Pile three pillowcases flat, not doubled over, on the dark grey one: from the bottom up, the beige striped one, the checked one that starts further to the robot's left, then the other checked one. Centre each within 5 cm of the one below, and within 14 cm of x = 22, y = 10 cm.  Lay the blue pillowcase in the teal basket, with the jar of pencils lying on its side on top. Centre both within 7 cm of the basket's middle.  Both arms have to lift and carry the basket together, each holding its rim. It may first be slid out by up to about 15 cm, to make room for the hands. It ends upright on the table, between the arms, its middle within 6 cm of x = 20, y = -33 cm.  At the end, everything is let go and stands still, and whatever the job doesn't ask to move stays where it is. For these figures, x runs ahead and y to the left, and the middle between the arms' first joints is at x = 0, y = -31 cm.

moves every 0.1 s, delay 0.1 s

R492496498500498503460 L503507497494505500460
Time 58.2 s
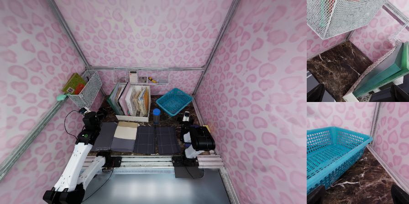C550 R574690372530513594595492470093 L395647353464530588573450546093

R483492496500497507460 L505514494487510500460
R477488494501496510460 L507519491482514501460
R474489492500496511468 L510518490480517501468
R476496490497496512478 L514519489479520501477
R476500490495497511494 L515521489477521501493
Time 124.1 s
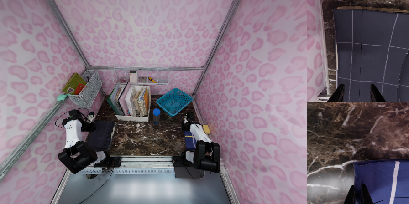C550 R574705347511592537599493487009 L374685332492597523600508500037

R516422514516511502492
R517421516519514503492
R517422524520516504492
R518422531522518505492
R518431542521520507492
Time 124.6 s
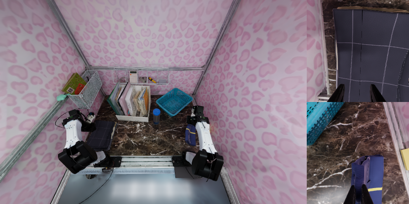C550 R580679354515585550596500471009 L374685332492597523600508500037

R520441550519522509492
R518455552516521510492
R518461551515520510492
R515464544515518508492
R515462546515517508492
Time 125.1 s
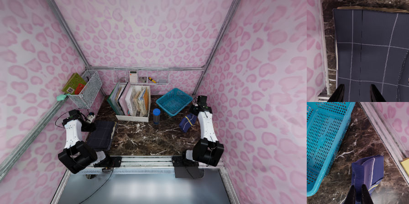C550 R586670369516583553587514452009 L374685332492597523600508500037

R515461549516517507492
R513463543515514505492
R510467543514514506492
R509467546514514506492
R508467542514512505492
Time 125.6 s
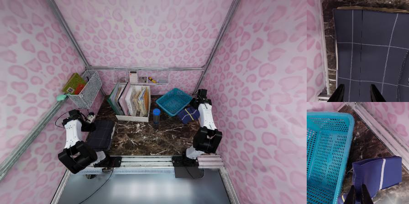C550 R590667384517582555575526439009 L374685332492597523600508500037

R501472542513509505492
R493475543513506505492
R490474548513505505492
R486477550513503506492
R484479551513502506492
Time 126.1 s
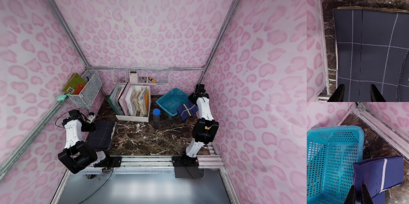C550 R589668399514581557566535434009 L374685332492597523600508500037

R481479551513501507492
R479483551513501507492
R478487549513500508492
R478490548513500509492
R484484539513501507492
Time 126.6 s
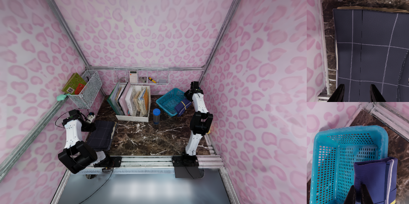C550 R583674413507581558563541434009 L374685332492597523600508500037

R485487538514501507492
R484491537514501507492
R481497541514501508492
R484495536513500506492
R485500532513500505492
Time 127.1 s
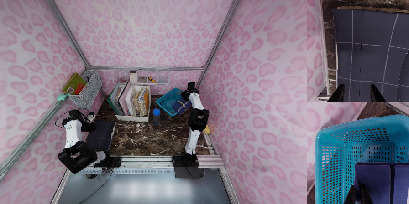C550 R577684422498581559557549434009 L374685332492597523600508500037

R487502530513501505492
R488505529513501504492
R485513531512500504492
R482516533511500504492
R480517534512499504492
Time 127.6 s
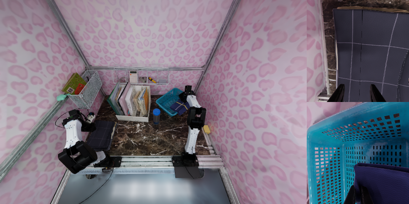C550 R574694427495579561553554435009 L374685332492597523600508500037

R484503529512500502492
R484503529510500502492
R485499532510501501492
R486499534510501501492
R487495532510501500492
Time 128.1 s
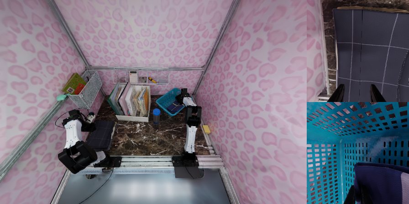C550 R567708433490578562552557436009 L374685332492597523600508500037

R489487531511501500492
R492481531511502499492
R493478530511502499492
R494480527510502498492
R494482523509502498492
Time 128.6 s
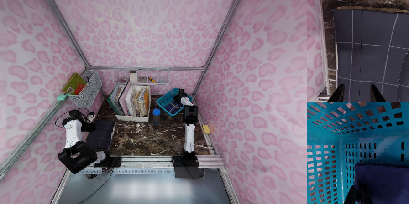C550 R564712438489577563551558437009 L374685332492597523600508500037

R495483522509502498492
R495484522509502498492
R495483523509501498492
R496482521509501498492
R497482518508501498492
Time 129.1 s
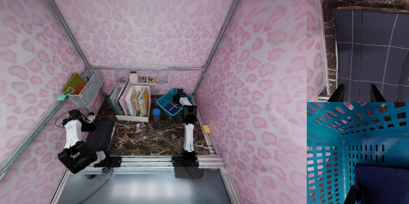C550 R562713441489576564551559438009 L374685332492597523600508500037

R498482515507502498492
R499482515507502498492
R499482514507502498492
R499482514507502498492
R499483512507501499492
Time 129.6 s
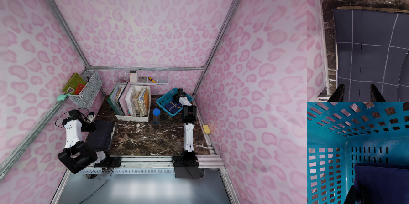C550 R562713442490576565551560438009 L374685332492597523600508500037

R499486510506501499492
R500490507504501500492
R501493504
R500495503
hold
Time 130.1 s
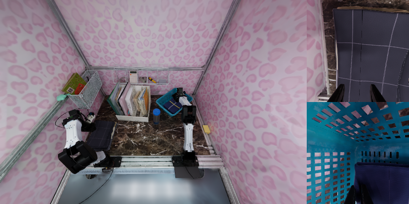C550 R562709445491572568551562441009 L374685332492597523600508500037

hold
hold
hold
R501486494500499500540
R501473488500499500540
R501461480501497498540
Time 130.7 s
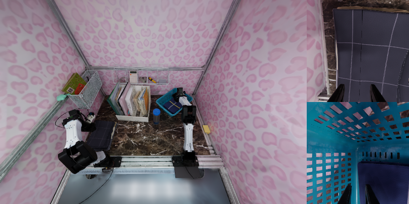C550 R562709445491572569551562441034 L374685332492597523600508500037

R500450471503495497540
R499448467505491495539
R498453468507489494520
R497464470508486494500
R496473470508485493500
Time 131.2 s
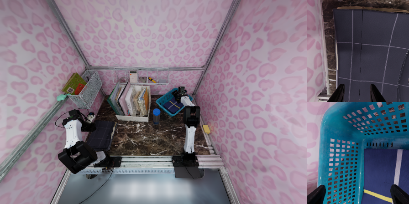C550 R561696435490571570557562446092 L374685332492597523600508500037

R494474468509483492500
R494469467511482491500
R494463464514480490500
R494460463515480490500
R494462461516480489500
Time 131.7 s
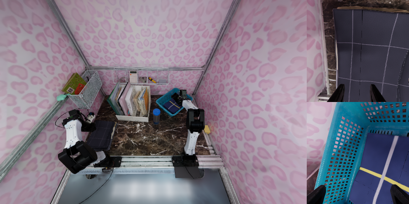C550 R557691422482567572571559463092 L374685332492597523600508500037

R492465459516480489500
R491471457515480488500
R490474456515481488500
R493479470512485491500
R493482469512486491500
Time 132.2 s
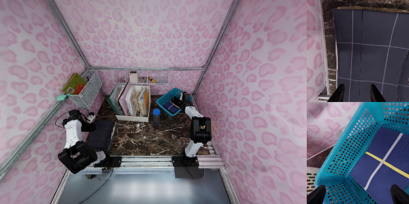C550 R553682406474559577584553488092 L374685332492597523600508500037

R492484465513487491500
R493490467509490493500
R492487466511490492500
R489486465513489491500
R491493469510491493500
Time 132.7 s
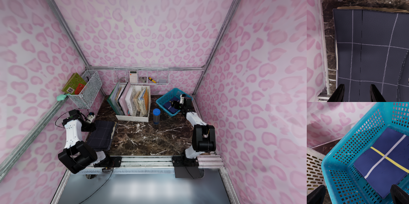C550 R550679395471553580589545503092 L374685332492597523600508500037

R489492466511490493500
R486492465512489492500
R487496468510491493500
R485494466511490492500
R485494464512490491500
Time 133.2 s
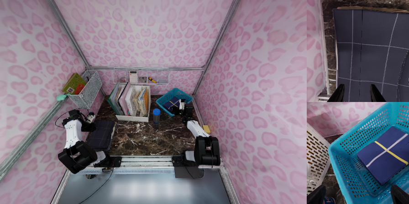C550 R547678382468547583592536515092 L374685332492597523600508500037

R488497467509491493500
R486497466510491492500
R483499465512491492500
R484504468509492493500
R481504469510492493500
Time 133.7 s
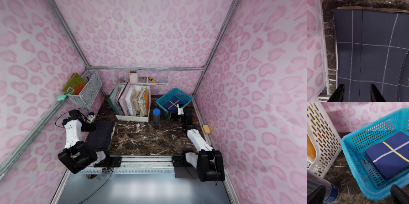C550 R541677369463540584592525529092 L374685332492597523600508500037

R479504472512493492500
R479507473511493493500
R477508475511494494500
R475507480512495494500
R482505486510497496500
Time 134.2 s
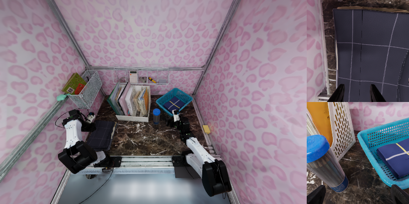C550 R529680358455532583589513543092 L374685332492597523600508500037

R485505490510498497500
R487502494510499498500
R488503494508499498500
R488504494507499498500
R491502495508500499500
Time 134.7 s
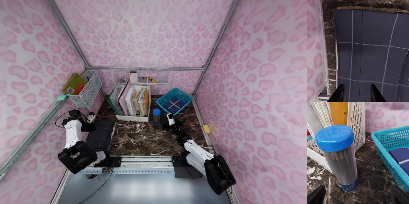C550 R522682355452528583588507548092 L374685332492597523600508500037

R490504495507499499500
R495504495505500499500
R497501496505500499500
R497500496505500500500
R495504495504499499500
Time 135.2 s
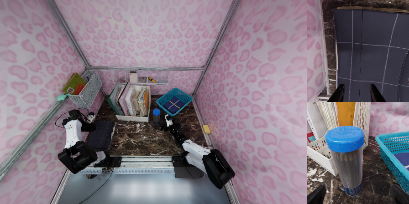C550 R517683354451523584587504550092 L374685332492597523600508500037

R495506494504499499500
R495505494504499499500
R497504495504499499500
R500502496503500499500
R502501496
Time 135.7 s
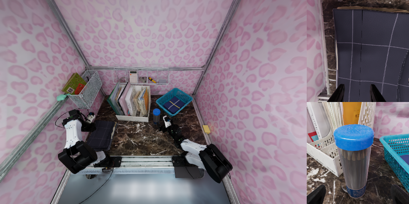C550 R514684353450521584586502551092 L374685332492597523600508500037

R503502496
R503503495
R503504495
R502503496
R501500498
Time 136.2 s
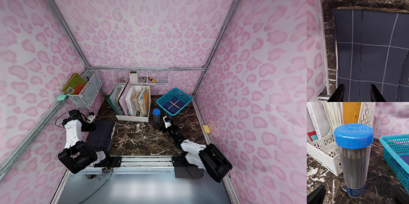C550 R515685353450521584586501551092 L374685332492597523600508500037

R500498499
hold
hold
hold
hold
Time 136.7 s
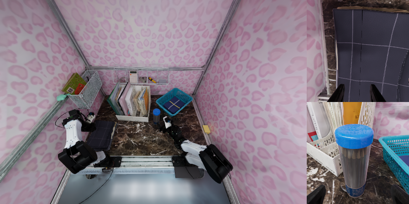C550 R515685352450520584586500551092 L374685332492597523600508500037

R497502503500499501500
R493503506501499501500
R490505509502499502500
R488503511503498503500
R487496514506499504500
R486491517507499505500
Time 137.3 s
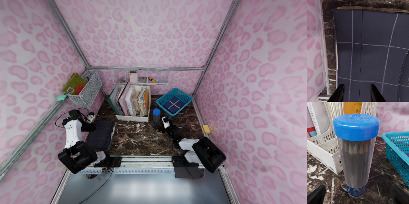C550 R512690354450522584586500552092 L374685332492597523600508500037

R484487520508499506500
R484485523509499506500
R484486523509499506500
R484488522508499505500
R487489519507499505500
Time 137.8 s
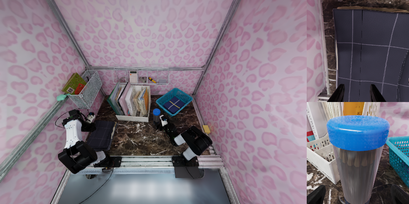C550 R507690362449515584585500552092 L374685332492597523600508500037

R489491516506499504500
R490493513505499503500
R491496512503499503500
R492497512503499502500
R492498511502499502500
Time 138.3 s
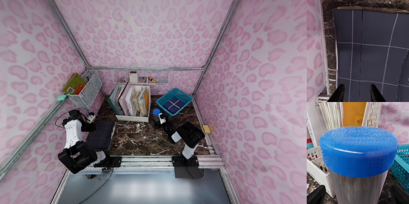C550 R504689366448509585585500552092 L374685332492597523600508500037

R492500511
R493500510502499502500
R495500507
R497501505
R497499504
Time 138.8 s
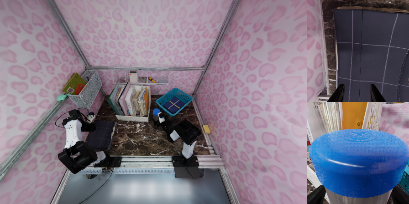C550 R503688368448507585585500552092 L374685332492597523600508500037

R497500503
R498501504
R498502503
R499502502
hold
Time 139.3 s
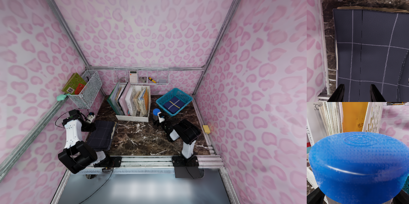C550 R502688369448506585585500553092 L374685332492597523600508500037

hold
hold
hold
R500500500499501500460
R500500500499501500460
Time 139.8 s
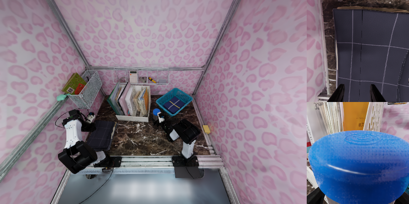C550 R502688369447506585585500553074 L374685332492597523600508500037

R501500500499501500460
R501500500499500500460
R500500500499500500460
R500500500499500500460
hold
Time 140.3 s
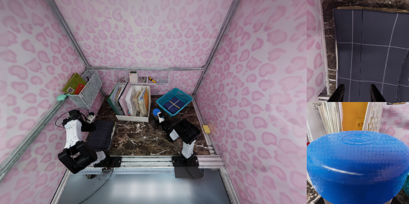C550 R502688369448506585585501552061 L374685332492597523600508500037

hold
R502490500
R503481500
R504472501499500501490
R503464502501500504490
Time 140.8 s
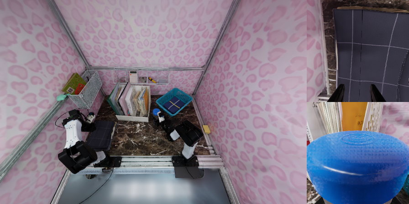C550 R502688369448512584585501552061 L374685332492597523600508500037

R504456505500501509490
R504452507500502513490
R504450508498503517490
R505451508496504519490
R507453509493505521490
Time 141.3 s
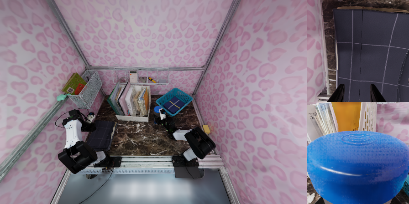C550 R505680369449515585586512549061 L374685332492597523600508500037

R509452510492506523490
R513455515491507524490
R515458518491508524490
R520465524490509524490
R523469527489509523490
